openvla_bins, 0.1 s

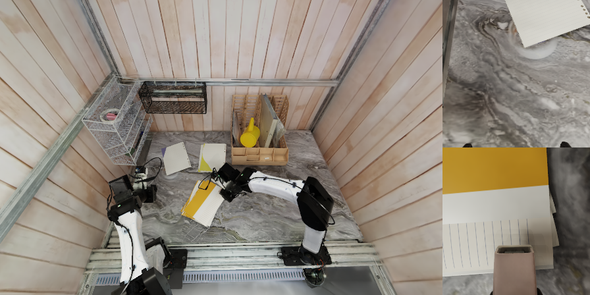R 22 227 867, -29 45 84, 60 -60 53, 23. L -323 182 786, -2 -8 100, 100 -2 2, 57. Camera 884, 1 -63 -77

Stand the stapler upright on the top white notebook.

112 134 129 129 122 123 32 128 128 128 128 128 128 158
